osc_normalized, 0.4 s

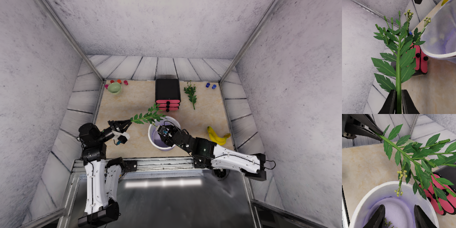R 175 20 290, 56 69 -46, 82 -53 22, 40. L 226 206 287, 58 -80 -15, -47 -18 -87, 7. Camera 3 18 900, 40 -8 -91, -5 -100 6

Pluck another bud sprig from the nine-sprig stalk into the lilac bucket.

[0.004, 0.023, 0.031, 0.062, 0.072, -0.070, 0.07, 0.000, 0.000, 0.000, -0.003, 0.004, 0.001, 1.00]
